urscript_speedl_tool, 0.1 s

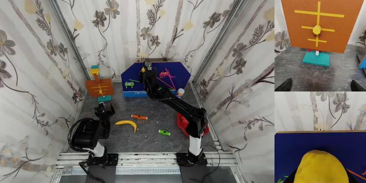R 69 534 611, -6 17 98, 100 2 6, 59. L -252 795 476, -25 17 95, 96 -7 26, 95. Camera 912, 1 78 63, 100 -1 0

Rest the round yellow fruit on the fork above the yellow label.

speedl(in_tool([-0.009, 0.001, 0.007, 0.00, 0.00, 0.00]), a=5) # right
rq_move(207) # right
speedl(in_tool([0.000, 0.000, 0.000, 0.00, 0.00, 0.00]), a=5) # left
rq_move(0) # left
